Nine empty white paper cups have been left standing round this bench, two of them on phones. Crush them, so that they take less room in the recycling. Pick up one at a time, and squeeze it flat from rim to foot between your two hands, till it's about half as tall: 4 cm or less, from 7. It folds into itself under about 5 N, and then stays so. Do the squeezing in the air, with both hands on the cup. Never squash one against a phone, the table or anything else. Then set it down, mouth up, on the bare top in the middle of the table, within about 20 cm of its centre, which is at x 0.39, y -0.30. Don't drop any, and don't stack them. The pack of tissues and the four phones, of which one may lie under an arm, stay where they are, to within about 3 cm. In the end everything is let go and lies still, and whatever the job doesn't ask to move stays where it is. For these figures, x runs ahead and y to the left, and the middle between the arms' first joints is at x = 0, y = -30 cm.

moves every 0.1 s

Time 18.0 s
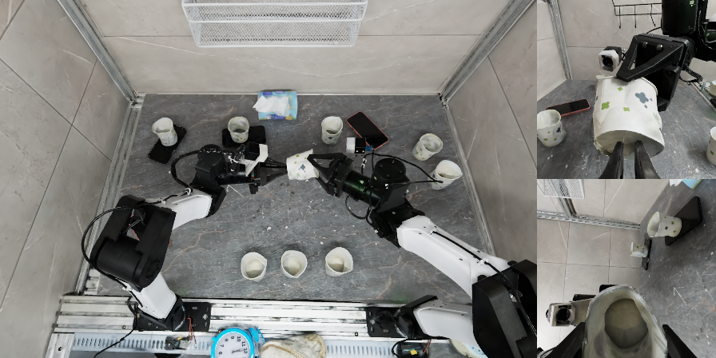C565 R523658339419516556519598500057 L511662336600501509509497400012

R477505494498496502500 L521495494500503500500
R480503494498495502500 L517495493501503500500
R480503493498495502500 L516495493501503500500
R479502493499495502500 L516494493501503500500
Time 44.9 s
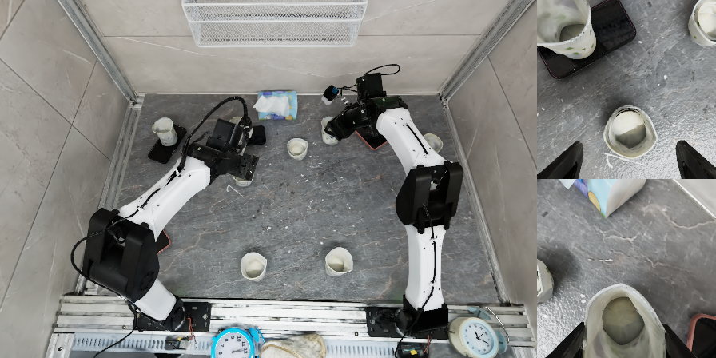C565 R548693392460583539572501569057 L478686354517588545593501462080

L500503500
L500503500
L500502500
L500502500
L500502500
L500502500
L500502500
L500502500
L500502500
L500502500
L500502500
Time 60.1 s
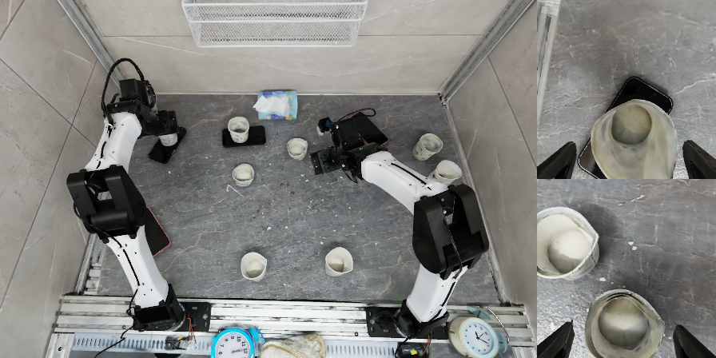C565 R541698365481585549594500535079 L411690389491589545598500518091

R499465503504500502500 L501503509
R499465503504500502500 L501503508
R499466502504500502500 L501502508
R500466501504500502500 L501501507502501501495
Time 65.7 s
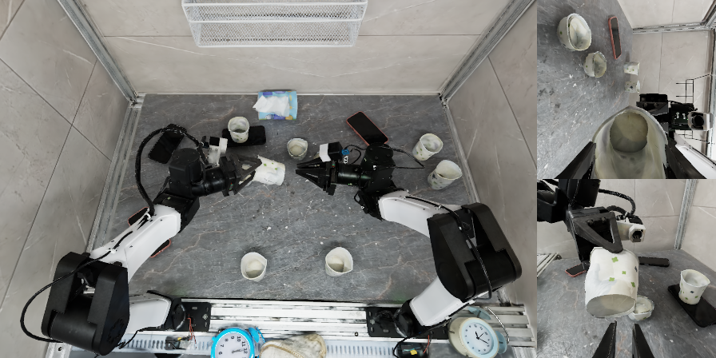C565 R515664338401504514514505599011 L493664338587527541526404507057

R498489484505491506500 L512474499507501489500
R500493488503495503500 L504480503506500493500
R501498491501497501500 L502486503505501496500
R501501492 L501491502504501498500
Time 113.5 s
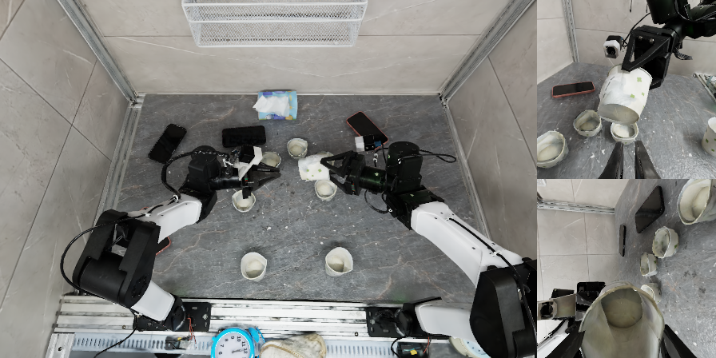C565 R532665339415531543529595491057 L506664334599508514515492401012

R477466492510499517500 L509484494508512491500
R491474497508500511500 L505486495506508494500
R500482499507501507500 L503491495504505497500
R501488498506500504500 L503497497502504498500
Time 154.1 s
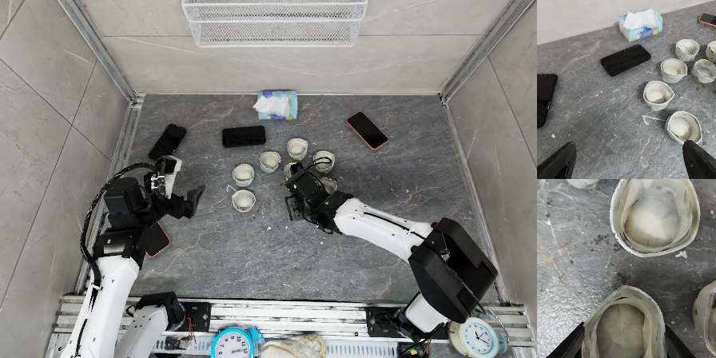C565 R519703330482588545595503531056 L446668331538552576590497457091

R500499501503499497500 L497496500
R502500499502500497500 L498499500
R502500499501500497500
R502501498
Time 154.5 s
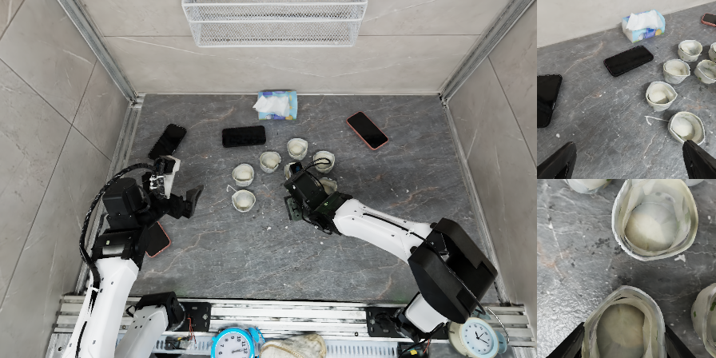C565 R519703330483587547595502532056 L446667331536552577591499458091

R502501499
R502501499
R502501498
R501501498
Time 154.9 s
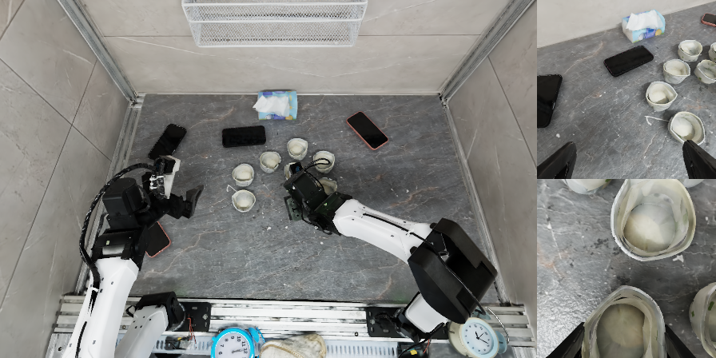C565 R519703330484587547595500532056 L446667331536552577591499458091

R501501498
hold
hold
hold
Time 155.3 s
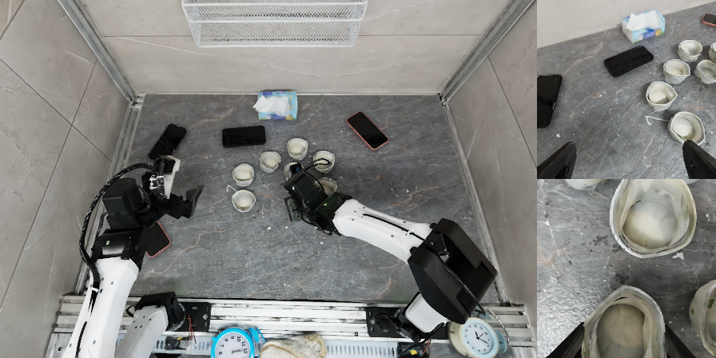C565 R520703330484587547595500532056 L446667331536552578591499458091

hold
hold
R499500500500500500524
R499500500500500500524
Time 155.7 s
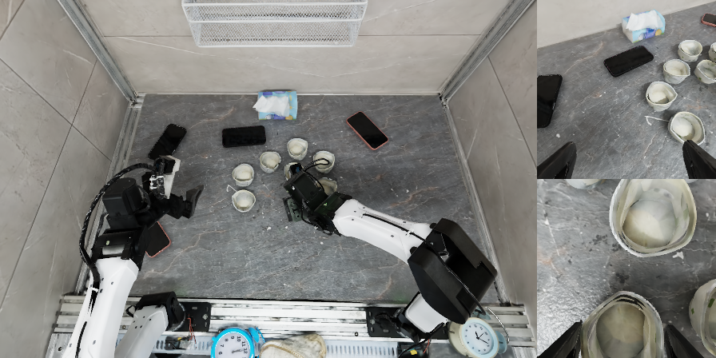C565 R520703330485587547595500532072 L446667331536552578591499458091

R499500500500500500515
R500500501
hold
hold
R501485501501500501500
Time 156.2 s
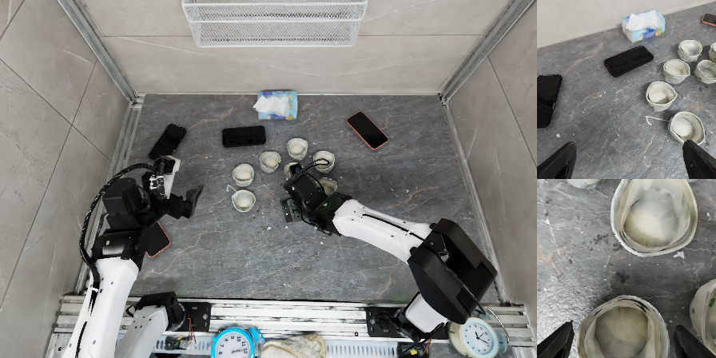C565 R520703330485587546595500532079 L446667331536552578591499458091

R502471501
R513450502505501502500
R522428505509502504500
R542423507513502506500
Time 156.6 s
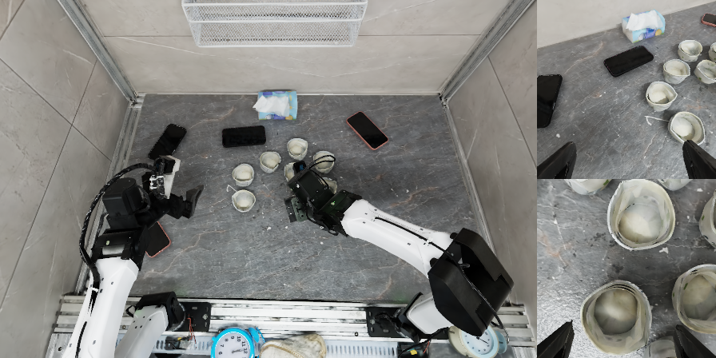C565 R523693328484586548595500532079 L446667331536552578591499458091

R558431508514503506500
R573453506513503504500
R577472500511502502500
R574479498511500503512
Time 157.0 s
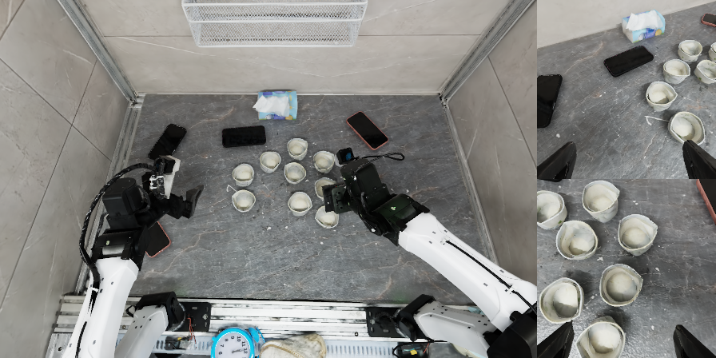C565 R545678331486579560597499524079 L446667331536552578591499458091

R568477500513498504512
R557473504515496506506
R548473506515495506500
R534477505514493505500
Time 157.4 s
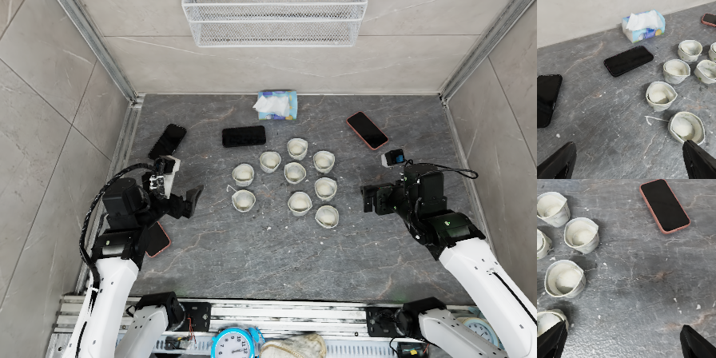C565 R572673330489572568599499517090 L446667331536552578591499458091

R525480504512493504500
R509484503510492503500
R498485503508492503500
R492488503507493503500
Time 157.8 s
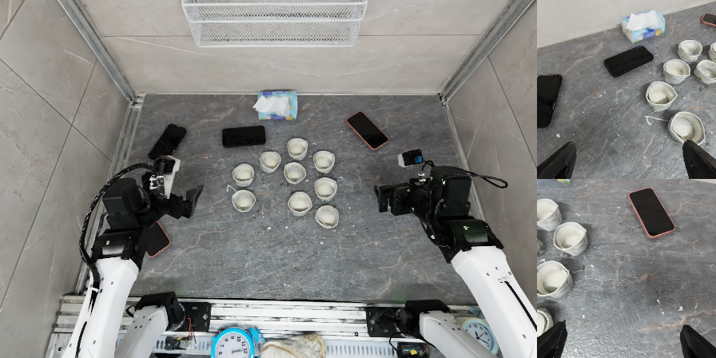C565 R578671330486569571598500519090 L446667331536552578591499458091

R493488503507495503500
R494489503506496502500
R496489503506497502500
R497490503505498502500
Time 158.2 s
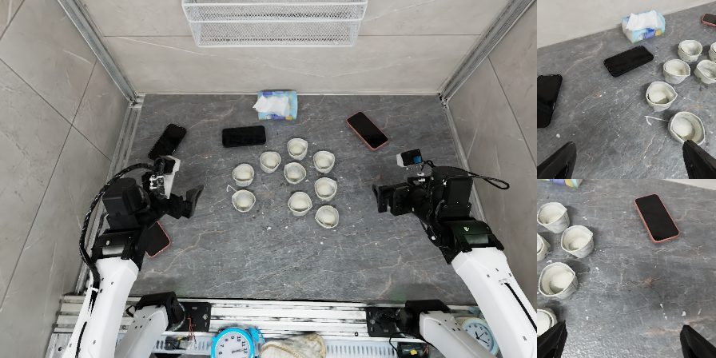C565 R577670330483567572597500523090 L446667331536552578591499458091

R498493502504499502500
R499497501
hold
hold
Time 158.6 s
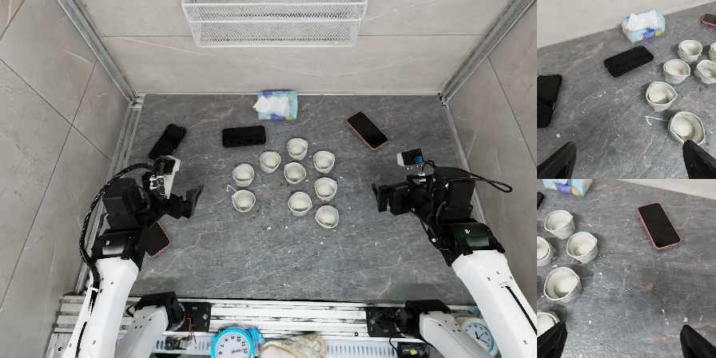C565 R576669330481565574597501524090 L446667331536552578591499458091

hold
hold
hold
hold
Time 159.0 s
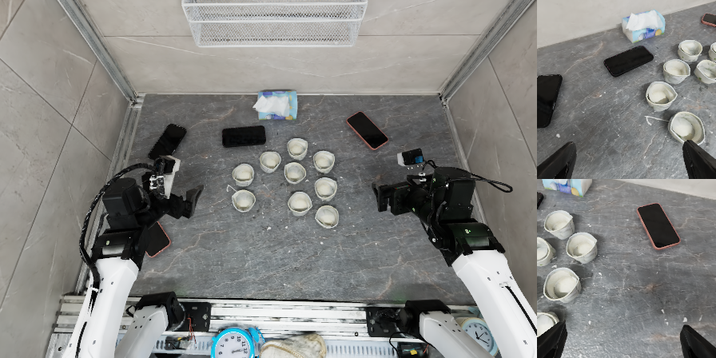C565 R576669331481565574597501524090 L446667331536552578591499458091

hold
hold
hold
hold
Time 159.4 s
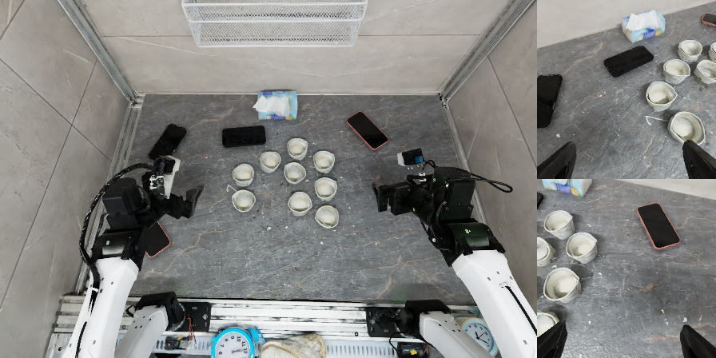C565 R576669331481565574597501524090 L446667331536552578591499458091

hold
hold
hold
hold
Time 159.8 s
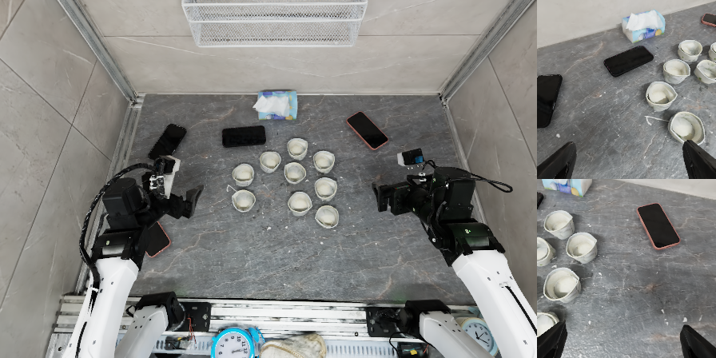C565 R576669331481565574597501524090 L446667331536552578591499458091

done
